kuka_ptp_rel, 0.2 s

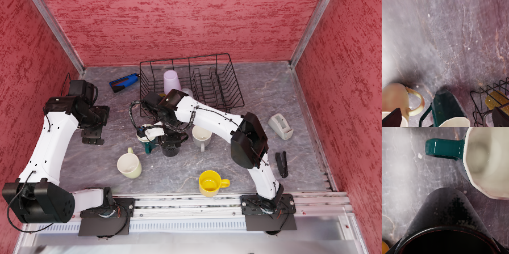R joints 56 120 111 -73 -7 -42, 225 65 130, -1 17 -99, 99 14 1, 80. L joints 0 72 69 -72 0 -84, 248 302 186, 27 -1 -96, 96 -11 26, 93. Camera -159 -29 889, 50 1 -87, -2 -100 -2

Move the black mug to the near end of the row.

R: PTP_REL {A1 -4.55, A2 -4.23, A3 4.48, A4 -6.10, A5 0.80, A6 8.47}
R: GRIP(64.8)
L: GRIP(94.4)
